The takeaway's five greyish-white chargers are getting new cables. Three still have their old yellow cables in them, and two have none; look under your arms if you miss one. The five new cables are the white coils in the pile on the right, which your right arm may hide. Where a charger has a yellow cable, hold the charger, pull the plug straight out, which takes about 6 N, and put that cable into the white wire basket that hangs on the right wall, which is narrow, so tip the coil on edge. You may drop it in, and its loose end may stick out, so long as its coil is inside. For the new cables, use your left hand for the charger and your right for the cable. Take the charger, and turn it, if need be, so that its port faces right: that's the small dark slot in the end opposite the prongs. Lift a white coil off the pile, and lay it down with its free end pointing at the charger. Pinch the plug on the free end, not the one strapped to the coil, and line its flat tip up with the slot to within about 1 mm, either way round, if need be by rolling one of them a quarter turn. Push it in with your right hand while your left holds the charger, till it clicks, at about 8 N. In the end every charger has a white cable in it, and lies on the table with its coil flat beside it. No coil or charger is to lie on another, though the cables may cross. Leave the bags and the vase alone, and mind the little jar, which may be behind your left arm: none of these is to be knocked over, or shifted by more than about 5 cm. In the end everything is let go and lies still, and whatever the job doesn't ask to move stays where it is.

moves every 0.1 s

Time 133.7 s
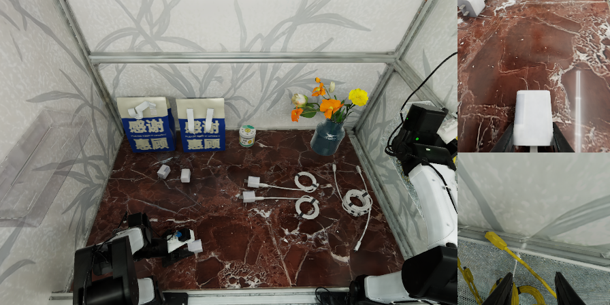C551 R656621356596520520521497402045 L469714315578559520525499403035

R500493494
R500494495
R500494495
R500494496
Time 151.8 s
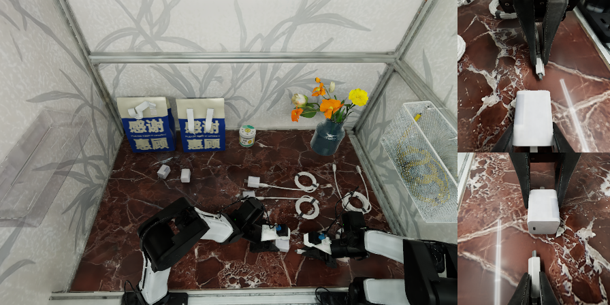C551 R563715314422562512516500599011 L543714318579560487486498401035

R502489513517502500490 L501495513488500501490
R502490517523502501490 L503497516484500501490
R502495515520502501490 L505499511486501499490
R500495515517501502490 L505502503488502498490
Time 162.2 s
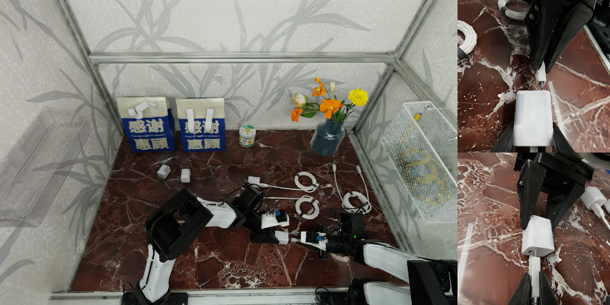C551 R559710322419551530518473595011 L543713324578558479487482402035

R521511491495501494490
R513515486492500493490
R507517485491500493490
R507516488491502493490
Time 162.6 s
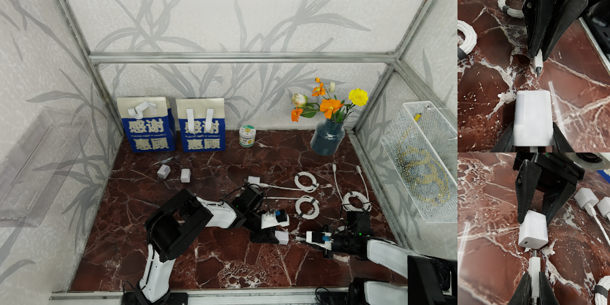C551 R561709322418549530517471594011 L543713324578558479487482402035

R508516491491503493490
R508516492491503493490
R508515493492503493490
R507513494493503494490
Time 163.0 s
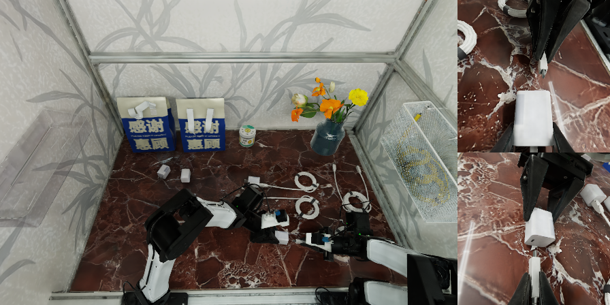C551 R562711320419552527516475595011 L543713324578558479487482402035

R506510497496503494490
R505507499497502496490
R503505500499501497490
R502502500
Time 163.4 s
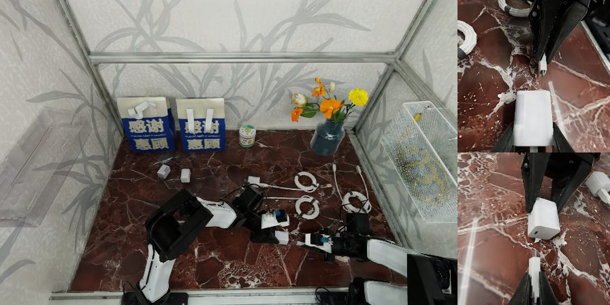C551 R563713320422556527517477596011 L543713324578558479487482402035

hold
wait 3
R498498501499500502490
R497497501498499503490
R496497502497499503490
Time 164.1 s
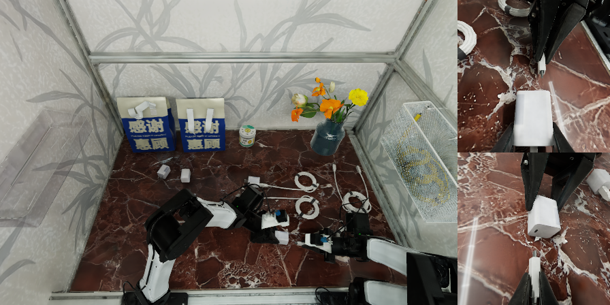C551 R563713320422557526517478596011 L544713324578558479487482402035

R495496502497498504490
R493496501498499503490
R492497500498499502490
R491497499
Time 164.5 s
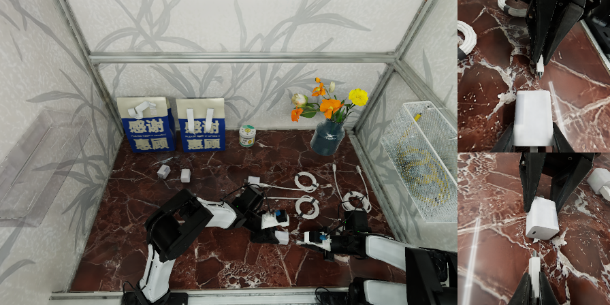C551 R562713320422557524516480597011 L544713324578558479487482402035

R492498500
R494498501
R494499500
R495500500500501500490
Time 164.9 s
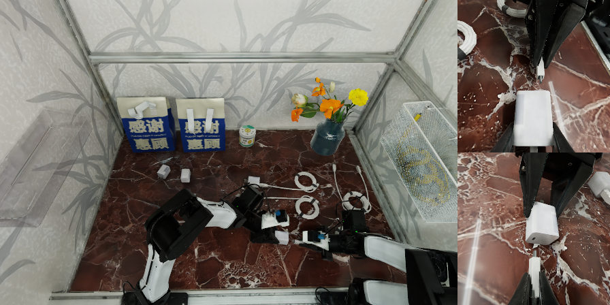C551 R561713321421557524515481597011 L544713324578558479487482402035

R495501498
R495502498
R496502497
R496502498
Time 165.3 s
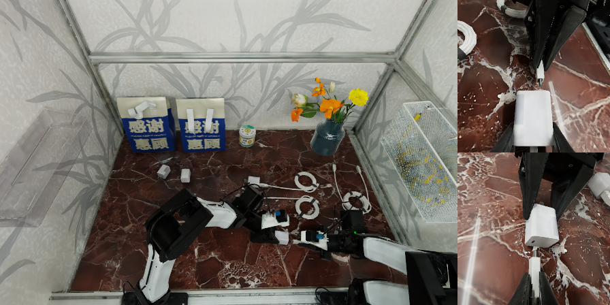C551 R560713321422557524516480597011 L544713324578558479487482402035

R496501498
R496501497
R496502496
R497502496
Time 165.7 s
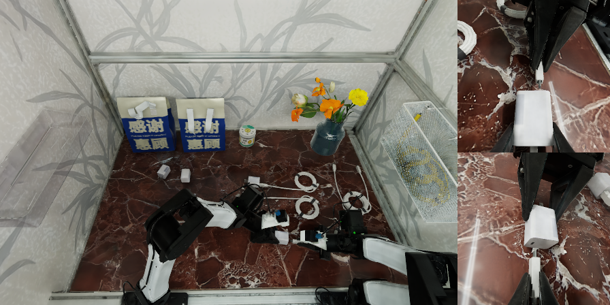C551 R559713321422557524516480597011 L544713324578558479487482402035

R497501496
R498501497
R498501497
R498501497
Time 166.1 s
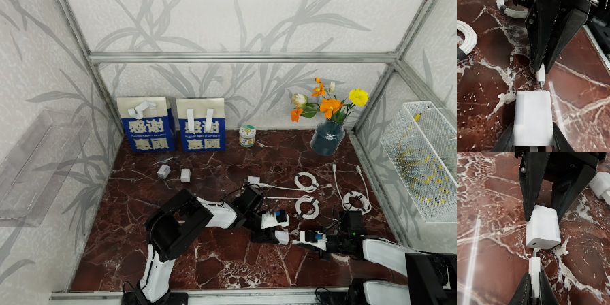C551 R559713321422557524516481597011 L544713324578558479487482402035

hold
hold
hold
hold
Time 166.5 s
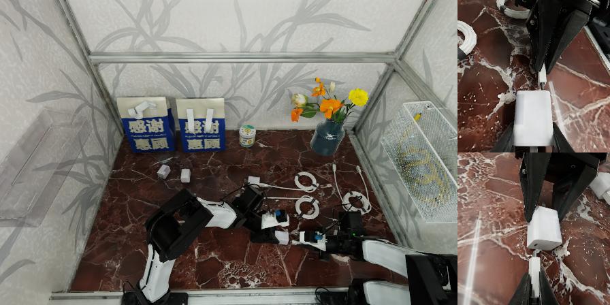C551 R559713320422557524516481597011 L544713324578559479487482402035

hold
R500499500
R499497500
R499497500
R498498500
hold
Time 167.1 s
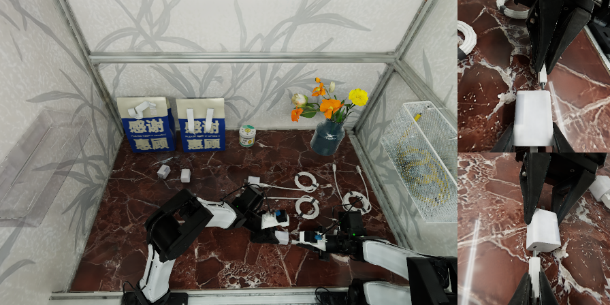C551 R558712320421557525516480597011 L544713324578559479487482402035

R498500500
hold
R499500501
R499500502
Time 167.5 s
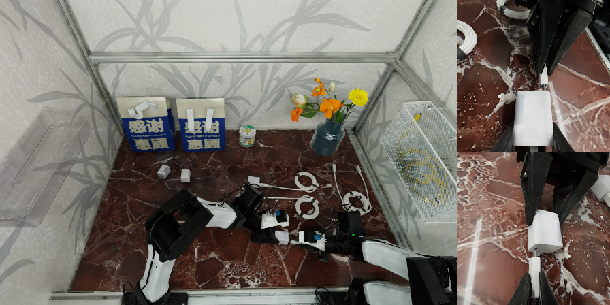C551 R558713320421557524516481597011 L544713324578559479487482402035

R499500502
R499500502
R499500501
R498500501
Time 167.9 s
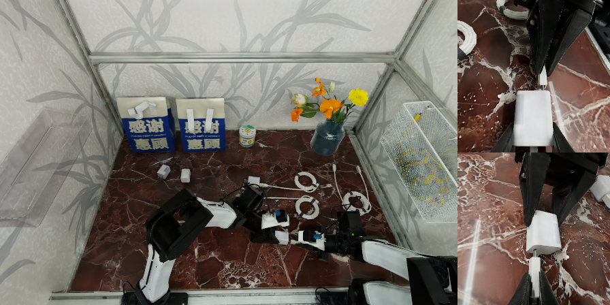C551 R558712321422557524516481597011 L544713324578559479487482402035

hold
hold
R499500500
hold
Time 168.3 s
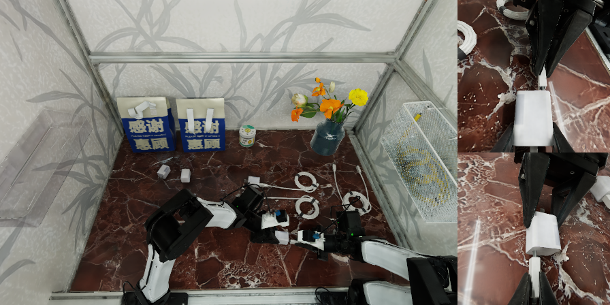C551 R557712321422557524516481597011 L544713324578559479487482402035

R498500500
hold
R498500500
hold
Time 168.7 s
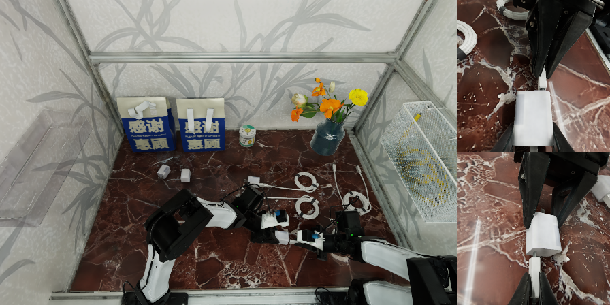C551 R557712321422557524516481597011 L544713324578559479487482402035

R498500500
hold
hold
hold
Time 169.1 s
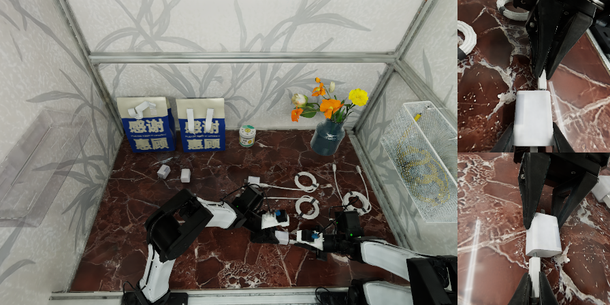C551 R557713321422557525516481597011 L544713324578559479487482402035

hold
R494499499 L502500499500501499490
R489498498500498503490 L504500497
R488496496500496504490 L507500495501503499490
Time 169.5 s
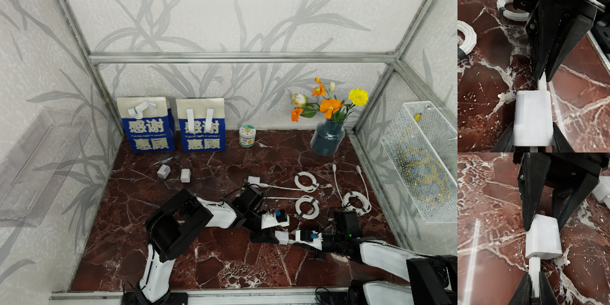C551 R556713321422557525517481597011 L543713324578559479487482402035

R487493494500494506490 L509500492501503499490
R485491492501492507490 L511500490501504498490
R484489490501491508490 L513499488501505498490
R484489490500491508490 L513499489501505498490
